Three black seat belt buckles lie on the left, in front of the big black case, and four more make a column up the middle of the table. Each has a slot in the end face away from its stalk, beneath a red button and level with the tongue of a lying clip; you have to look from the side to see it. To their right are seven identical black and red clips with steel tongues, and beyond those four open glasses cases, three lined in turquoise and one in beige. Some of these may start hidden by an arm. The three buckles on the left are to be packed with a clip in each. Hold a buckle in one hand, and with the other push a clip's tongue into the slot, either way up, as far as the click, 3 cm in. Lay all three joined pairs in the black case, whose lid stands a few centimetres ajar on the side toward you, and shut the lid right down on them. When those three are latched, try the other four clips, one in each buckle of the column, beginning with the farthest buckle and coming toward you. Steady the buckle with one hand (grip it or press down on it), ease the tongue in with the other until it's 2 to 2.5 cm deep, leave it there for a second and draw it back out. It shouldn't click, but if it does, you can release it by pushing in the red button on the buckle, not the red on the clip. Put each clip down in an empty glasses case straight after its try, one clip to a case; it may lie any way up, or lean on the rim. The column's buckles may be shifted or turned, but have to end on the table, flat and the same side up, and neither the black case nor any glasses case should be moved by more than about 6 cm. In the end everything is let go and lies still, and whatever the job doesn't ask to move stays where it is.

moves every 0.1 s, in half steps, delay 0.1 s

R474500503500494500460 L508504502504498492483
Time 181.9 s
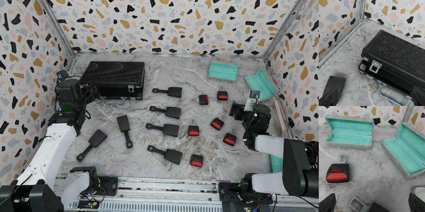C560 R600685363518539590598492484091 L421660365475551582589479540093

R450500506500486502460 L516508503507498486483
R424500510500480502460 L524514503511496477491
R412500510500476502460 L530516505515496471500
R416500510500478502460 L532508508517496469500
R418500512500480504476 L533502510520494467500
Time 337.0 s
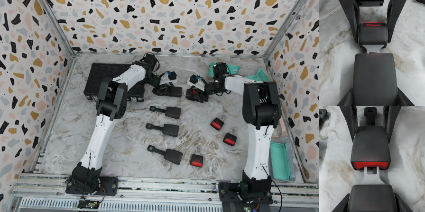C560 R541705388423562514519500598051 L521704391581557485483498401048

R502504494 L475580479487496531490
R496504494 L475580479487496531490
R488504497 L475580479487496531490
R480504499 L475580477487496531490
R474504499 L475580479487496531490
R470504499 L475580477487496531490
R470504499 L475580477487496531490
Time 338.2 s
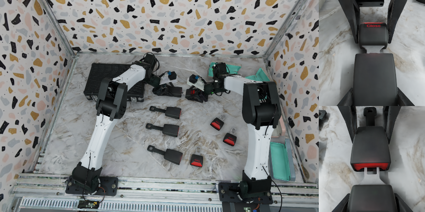C560 R540705388423563514519501598051 L521704391581557485483498401048

R486504497 L475580477487496531490
R490504494 L475580477487496531490
R496504494 L475580477487496531490
R496504494 L475580477487496531490
R494504494 L475580477487496531490
R494504494 L475580477487496531490
R494504494 L475580477487496531490
R494504494 L475580477487496531490
R494504494 L475580477487496531490
R494504494 L475580477487496531490
R494504494 L475580477487496531490
R494504494 L475580477487496531490
R494504494 L475580477487496531490
R494504494 L475580477487496531490
R494504494 L475580477487496531490
R494504494 L475580477487496531490
R494504494 L475580477487496531490
R494504494 L475580477487496531490
R494504494 L475580477487496531490
R494504494 L475580477487496531490
R494504494 L475580477487496531490
R494504494 L475580477487496531490
R506504490502494502490 L475580477487496531490
R519504485502494502490 L475580477487496531490
R531504482502494502490 L475580477487496531490
R545504478 L475580477487496531490
R555504475 L475580477487496531490
R565504471496496502490 L475580477487496531490
R577504470494498500490 L475580479487496531490
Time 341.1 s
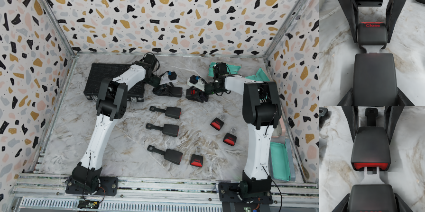C560 R541705388422561514515496599051 L521704391581557485483498402048

R585504470492500500490 L471580481485496531490
R500500500500500500490 L500500500500500500490
R500500500 L500500500
R492500498
R512502497 L498504498
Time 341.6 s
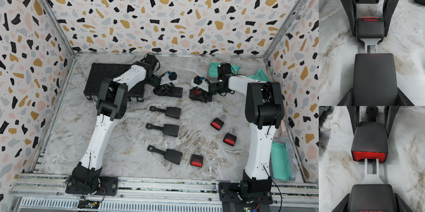C560 R544705388422561514514495599051 L522704391581556484482498402048

R526502501496506500490 L498504498
R526502499496506500490 L498504498
R526502499496506500490 L498504498
R526502497494504500490 L498504498
R524502497494504500490 L498504498
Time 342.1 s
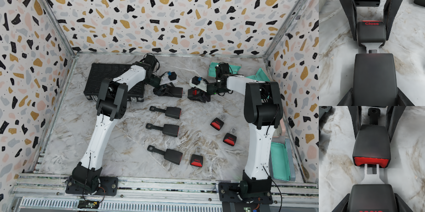C560 R543705388422561515514494599051 L522704391582555484482498402048

R518502495494502502490 L498504498
R510500496 L498504498
R502500494 L498504498
R498500494 L498504498
R496500496 L498504498
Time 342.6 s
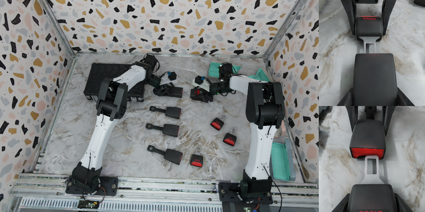C560 R546705388422561515516496599051 L522704391582555484482498402048

R496500496 L498504498
L498504498
L498504498
L498504498
R506502490496500500490 L498504498
R515504479492502498490 L498504498
R529502479492502498490 L498502498500500506520
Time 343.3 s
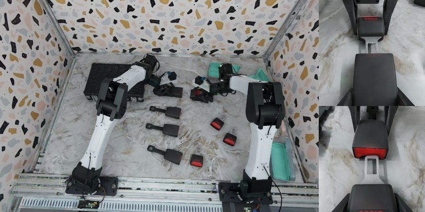C560 R546705387422561514515497599051 L522704391582555484482498402048

R541502478494502498490 L498500498500500506520
R551492481496502498490 L496496498500500506518
R553480485496504496490 L490492500
R541452488 L468470510500496508500
R530426491 L449452517501494512500
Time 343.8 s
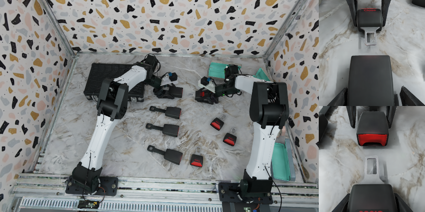C560 R553705385421560512516501599051 L522704389581556483482497402065

R536400506510504490490 L436420509505496512500
R547380520519508485490 L424390506506498510500
R564396533525512481490 L437396475510502510500
R572422537527514477490 L457404446514506507500
R574450536525516475490 L474424421514510507500
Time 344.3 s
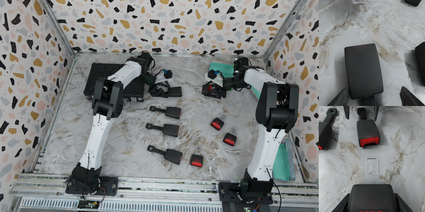C560 R560692387425563518520496598051 L513699387578560481483491402065

R553468523517512479490 L489442448516508503500
R556464531523512477490 L498458456518508503510
R564456541529514475490 L498470452520508503510
R577450550535516470490 L493470436518510505506
R591444558538518468490 L495468446522510503500
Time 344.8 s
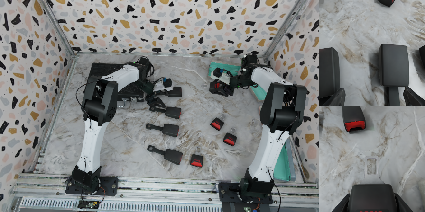C560 R570692391433570526526489596051 L511696370573563475478488403074

R595444561540520466490 L500472462524508501500
R581444556538518468490 L497478480522504501500
R583444560538518468490 L496478498520502499500
R585442564540518466490 L499470514518500499500
R571446555535514472490 L499462520518500497500
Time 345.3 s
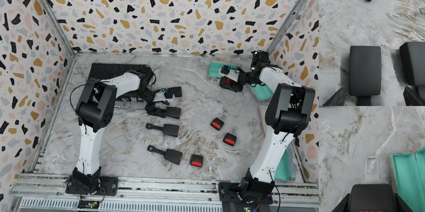C560 R584690398447574542532472591051 L511698360571566473473490404074

R563454565531514474490 L497460518516500497500
R556464575529512479490 L497460518516500497500
R543470568525508483490 L497460516516500497500
R531502559517508487490 L499464516514500497500
R520524547510506492490 L499474512510500498500
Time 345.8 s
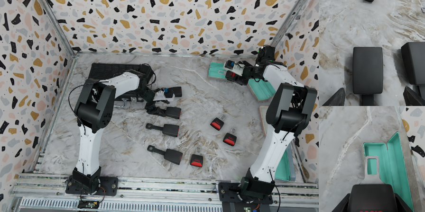C560 R592687408457573553532457585051 L511695361571566477473495404074

R514520541510506492490 L498490508
R510512544510506492490 L498500506
R508500542512506493490 L500500504
R508492542514506493490
R504494538512504493490
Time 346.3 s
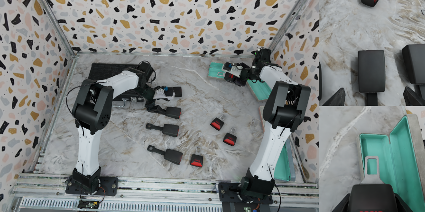C560 R594695412458574553532458585051 L511693362571566478472498404074

R502496534510504494490 L498504498
R502496534510504496490 L498504498
R500496532510504496490 L498504498
R501492528510506496490 L498504498
R501490526510506496490 L498504498
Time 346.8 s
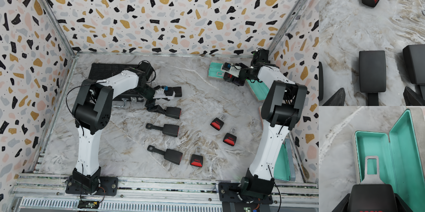C560 R594697413458574553532458585051 L511693362572566478472498404074

R501488526512506495490 L498504498
R501488524510506496490 L498504498
R503490522510506496490 L498504498
R503492518508504496490 L500504498
R501492518508504496490 L500504500
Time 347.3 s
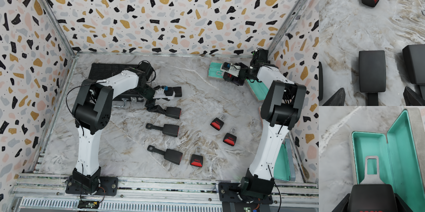C560 R594697415459573554532456584051 L511693362571566478472498404074

R501492516506504496490 L500504498
R501492516506504496490 L500504498
R501490516506504496490 L500504500
R503492512506504498490
R504492508
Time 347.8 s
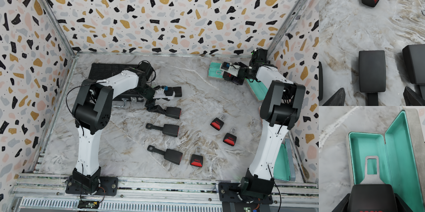C560 R593697416460573556532454583051 L511693362571566478473498404074

R504494504
hold
hold
hold
hold
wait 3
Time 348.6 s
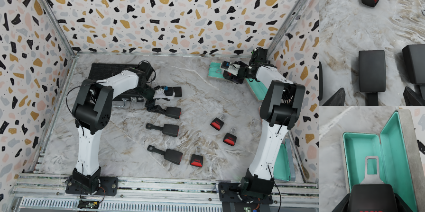C560 R594696417461572557533453582051 L511693362571567478473498404074

hold
hold
hold
R500496500
R500496500
R498496500500500500514
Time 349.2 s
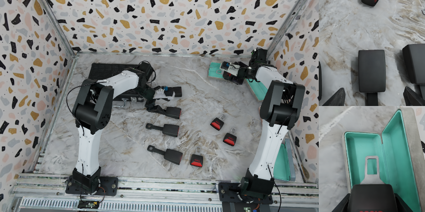C560 R594697417461572557533453582051 L511693362571567478473497404074

R500496500500500500509
R500496500500500500508
R500496500
R500496500
R500496500
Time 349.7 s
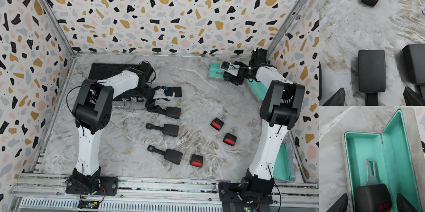C560 R594697417461572557533453582061 L511693362571567478473497404074

R500496500
R500496500
R507476484
R513454469
R509424439
R512402417
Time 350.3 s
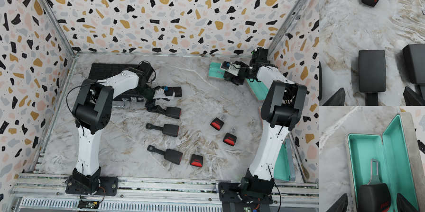C560 R594692413461573557534454582061 L511693362571567478473498404074

R498422408500504502500
R482452409498510506500
R468486413496514510500
R479506445496512508500
R474508455498518508515
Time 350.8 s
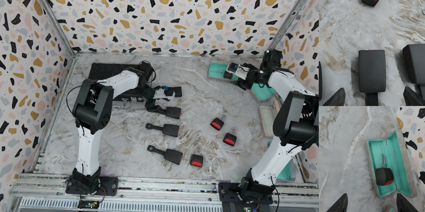C560 R592680395463572559539455580061 L511693362571567478473498404074

R468504456500524508516
R461508436500530510509
R472498459502524508500
R478496467504528508500
R480500463504530508500
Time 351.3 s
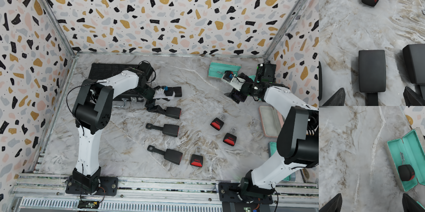C560 R585681382466571561551460576075 L511693362571567478473498404074

R469512439500534510500
R476506459500526508500
R480500465504530508500
R480502461504534510500
R471510437501536512500
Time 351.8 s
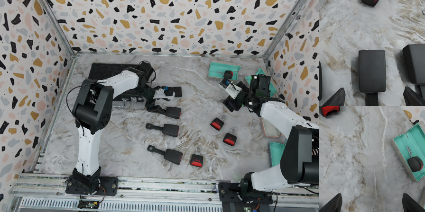C560 R578682369472570566566464566075 L511693362571567478473498404074

R480504459500528508500
R484500465502532508500
R482506459500534510500
R471516435499538512500
R484510455500532508500
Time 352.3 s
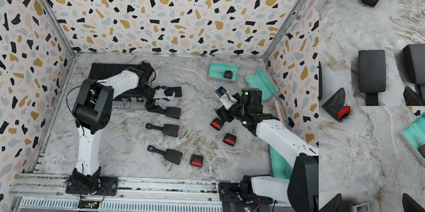C560 R570683356477569569577469556075 L511693362571567478473498404074

R488508459500534508500
R488512453498538508500
R477518433496540510500
R489516448496534508500
R498518450494538508500
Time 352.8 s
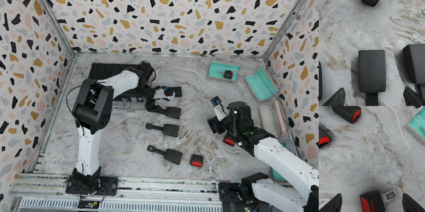C560 R562683345481567572585474546075 L511693362571567478473498404074

R497522444494542506500
R484524427492542508500
R497522446494536504500
R508520450496542504500
R505522442496546504500
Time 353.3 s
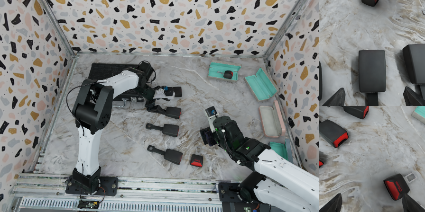C560 R555684334486568572592483534075 L511693362571567478473498404074

R492522426496546506500
R506516450498542502500
R510508457502546504500
R502500454504548506500
R485498439506546508500
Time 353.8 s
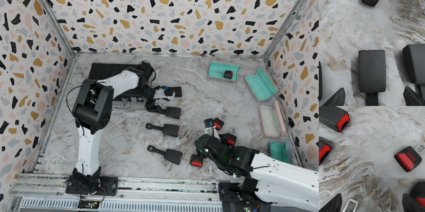C560 R551689320495572569597488519075 L511693362571567478473498404074

R498496458508542506500
R504498462508544506500
R506498462510544506500
R494500456510538506500
R498500462510534504500
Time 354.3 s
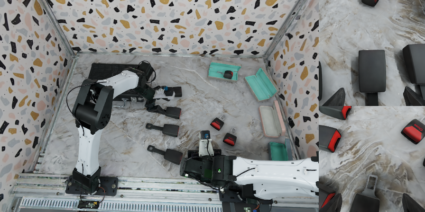C560 R544690307503574567600495501075 L511693362571567478473498404074

R509496480512528501500
R509494486512524499500
R510494490512518497500
R506494490510514496500
R506496492510512494500
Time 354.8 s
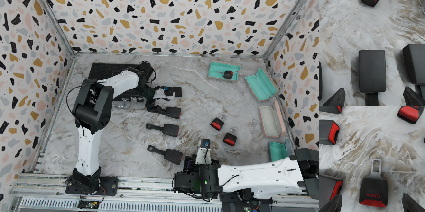C560 R541692301508575566599501487075 L511693362571567478473498404074

R506496492508510492500
R508498490508508490500
R508498490508508490500
R510498492506506490500
R512498497506504490500
